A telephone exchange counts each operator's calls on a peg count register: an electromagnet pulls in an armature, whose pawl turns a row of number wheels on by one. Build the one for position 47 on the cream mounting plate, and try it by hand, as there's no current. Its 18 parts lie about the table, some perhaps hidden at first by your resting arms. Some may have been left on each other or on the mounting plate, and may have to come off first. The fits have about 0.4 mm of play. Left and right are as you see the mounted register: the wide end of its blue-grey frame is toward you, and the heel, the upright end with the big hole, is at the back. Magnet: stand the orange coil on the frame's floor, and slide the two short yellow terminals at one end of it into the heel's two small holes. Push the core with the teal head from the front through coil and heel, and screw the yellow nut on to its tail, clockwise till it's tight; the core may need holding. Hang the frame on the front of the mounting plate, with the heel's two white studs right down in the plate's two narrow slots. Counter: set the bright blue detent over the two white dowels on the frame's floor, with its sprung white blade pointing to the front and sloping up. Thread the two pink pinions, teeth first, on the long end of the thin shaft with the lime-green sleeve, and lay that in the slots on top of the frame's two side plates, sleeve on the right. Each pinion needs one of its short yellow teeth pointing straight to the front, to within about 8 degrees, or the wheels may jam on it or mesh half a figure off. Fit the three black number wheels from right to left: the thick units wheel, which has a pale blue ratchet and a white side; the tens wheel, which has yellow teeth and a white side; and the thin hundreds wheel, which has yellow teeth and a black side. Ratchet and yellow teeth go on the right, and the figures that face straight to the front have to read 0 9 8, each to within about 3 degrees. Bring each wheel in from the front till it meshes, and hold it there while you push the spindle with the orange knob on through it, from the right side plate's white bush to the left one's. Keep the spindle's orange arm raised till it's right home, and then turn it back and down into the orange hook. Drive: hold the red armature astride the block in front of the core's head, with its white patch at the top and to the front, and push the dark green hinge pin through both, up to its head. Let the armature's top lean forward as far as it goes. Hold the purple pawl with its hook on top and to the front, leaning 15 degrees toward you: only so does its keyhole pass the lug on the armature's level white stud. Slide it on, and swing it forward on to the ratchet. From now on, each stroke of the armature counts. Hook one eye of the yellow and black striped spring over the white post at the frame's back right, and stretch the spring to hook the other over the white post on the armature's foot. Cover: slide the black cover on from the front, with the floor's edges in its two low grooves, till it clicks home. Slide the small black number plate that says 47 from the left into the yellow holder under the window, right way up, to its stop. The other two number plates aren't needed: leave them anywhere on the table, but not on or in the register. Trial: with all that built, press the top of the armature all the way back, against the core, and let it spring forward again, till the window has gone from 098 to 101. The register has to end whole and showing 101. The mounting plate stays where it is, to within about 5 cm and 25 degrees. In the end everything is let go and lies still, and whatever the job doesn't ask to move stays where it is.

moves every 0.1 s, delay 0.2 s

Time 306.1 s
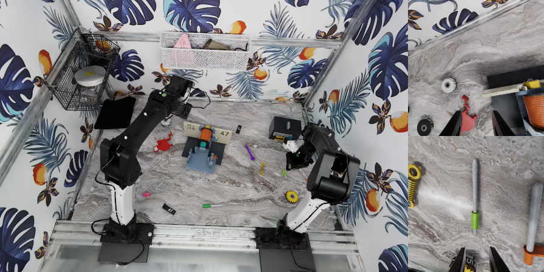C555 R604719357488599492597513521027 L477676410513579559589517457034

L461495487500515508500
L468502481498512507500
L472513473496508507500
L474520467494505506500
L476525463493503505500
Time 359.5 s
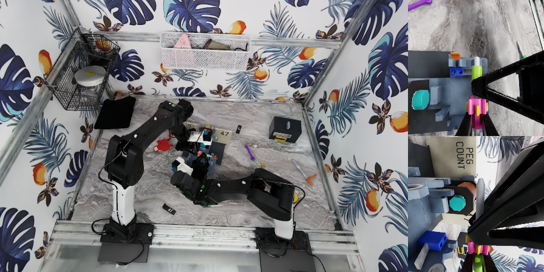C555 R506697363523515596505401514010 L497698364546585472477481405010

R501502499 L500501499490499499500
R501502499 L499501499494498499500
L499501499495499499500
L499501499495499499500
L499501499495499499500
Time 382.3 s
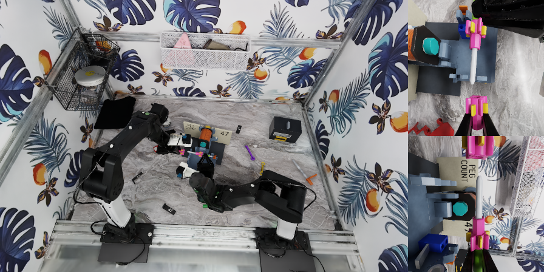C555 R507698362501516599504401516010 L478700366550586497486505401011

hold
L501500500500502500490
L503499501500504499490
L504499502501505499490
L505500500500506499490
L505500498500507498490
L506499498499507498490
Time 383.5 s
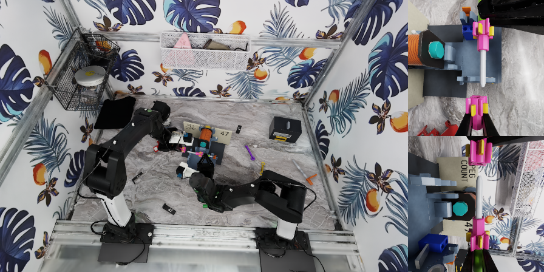C555 R507698362501516599504401516010 L480700369550587496480507402011

L503499495498502498490
L502499496
L502499497
hold
hold
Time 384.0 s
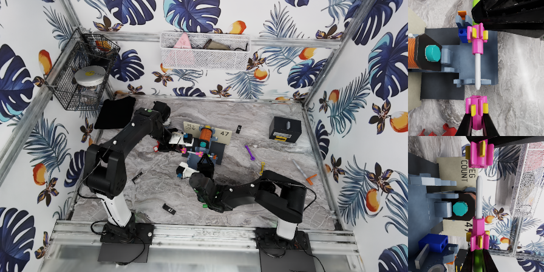C555 R507698362501516599504401516010 L480700368551586493478506403011

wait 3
L502500501
L504500501
L506500500
L507500500
L507500501
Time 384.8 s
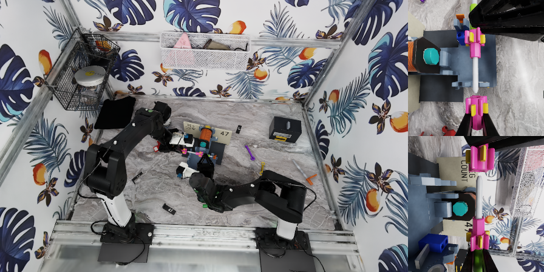C555 R507698362501516599504401516010 L481700367551585492477505403011

L508500501
L509500500
L510500499
L507500498
L504501499
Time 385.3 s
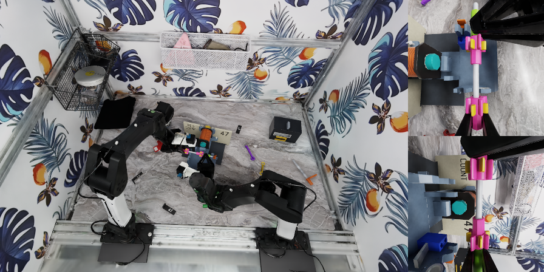C555 R507697362502515599504401515010 L484700367552585493477507403011

L501501499
L500501500
hold
hold
L501501500
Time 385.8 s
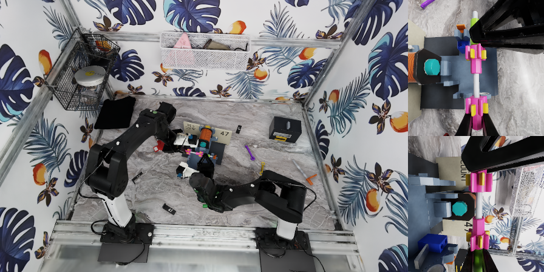C555 R507697362502515599504401515010 L485699367552585493477506403011

L503500500
L504500500
L505500500
L503500500501499500514
hold
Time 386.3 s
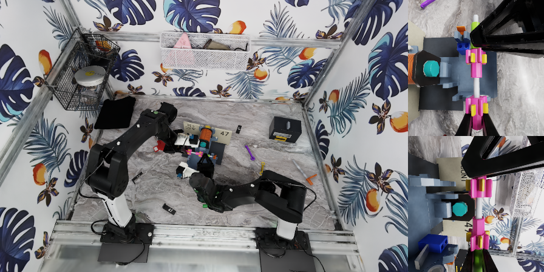C555 R507697362501516599504401516010 L486700366552585493478505403011

L502500501501499501496
L504500501501500501488
L506500501501500500495
L507500500
L507500500
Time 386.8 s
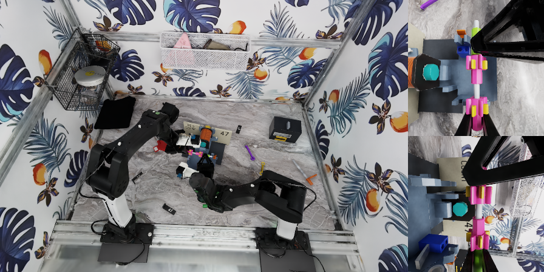C555 R507697362501516599504401516010 L488700366552585493478505403012

L508500500
L508500500
L508500500
L505500500
L502500501
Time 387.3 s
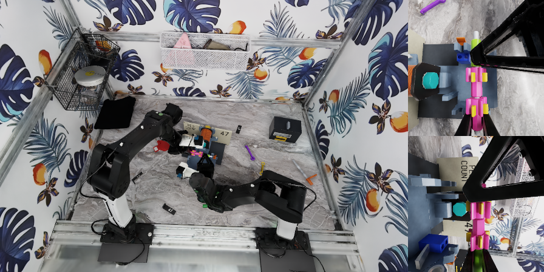C555 R507697362501516599504401516010 L491700365552585493478505403012

L502500501
L502499501
L502499501
L502499501
hold
hold
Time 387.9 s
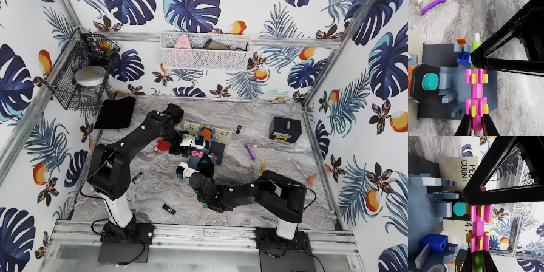C555 R507698362501516599504401516010 L492700365552585493479505402012

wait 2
L500500499500501500507
L499500497499501501507
L494494497
L488487498
L482481507500495499500
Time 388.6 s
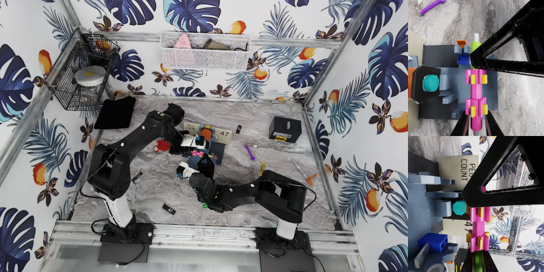C555 R507697362502516599504401515010 L492699365551586493478505403018

L477477515502490498500
L474486525503483496540
L476493530505478495540
L478500530505476495537
L479505530504475495517
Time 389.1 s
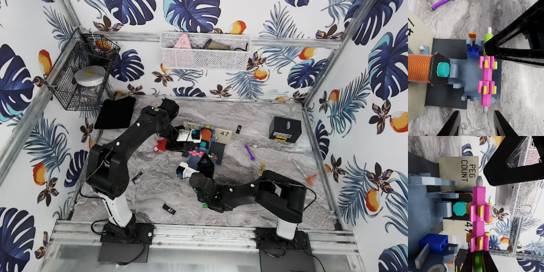C555 R507698362501516599504401516010 L486695371553585499490505401057

R501503499499500500490 L478506531504475495508
R501506499498500499490 L476506533505474495500
R501508499494500501490 L475505533506474496500
R502510499489499503490 L474504534507473496500
R501507499486499506490 L474503535507473497500
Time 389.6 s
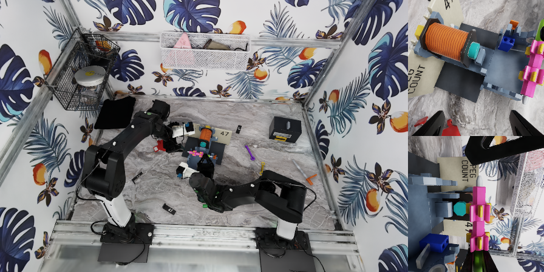C555 R507699362501517598504402517010 L481701379556582514518504402074

R502501499485499508490 L472504536507472497500
R503496499485500510490 L472503537507472497500
R503496499484499510490 L471505536507472497500
R503498499483499509490 L470506536506472497500
R504499499482499509490 L470508535506472497500
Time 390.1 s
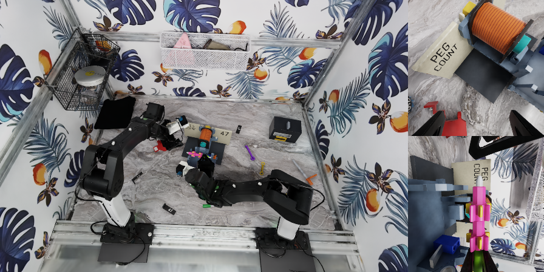C555 R506700362497533594512406533010 L475705389553579532546505412074

R503498498482499509490 L469511535505471498500
R503498497482498508490 L468515534504471498500
R503497497483498507490 L467516534504471498500
R503497497483497507490 L466515534504471498500
R503497496482497507490 L465514534505470498500
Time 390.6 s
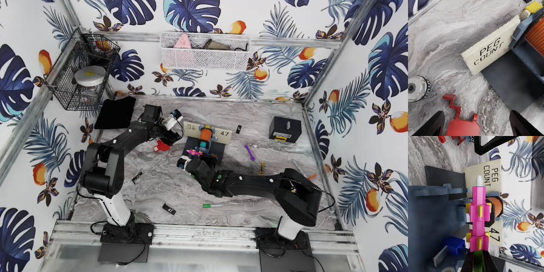C555 R506700364492551586521417552010 L470709399544576548570504429074

R503497496482497507490 L464513534505470498500
R502496496481496507490 L464514532505470498500
R502495495481496507490 L464514531505471498500
R503495495480496508490 L464513531504471499500
R502494494480496508490 L464512531504472499500
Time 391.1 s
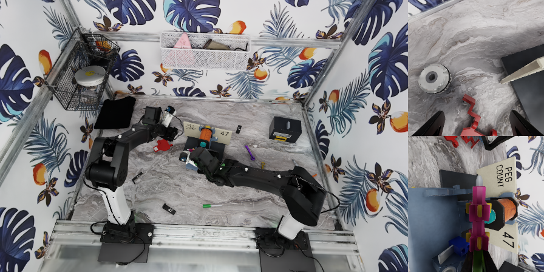C555 R506701365485567573526432568010 L463716409531574559588501453074

R502495494480495508490 L465509532505472499500
R501495493480495507490 L466504533507474499500
R501497491484496505490 L471498527507479500500
R501500491484496504490 L475494520507485501500
R501504491483495504490 L479492514506491502500
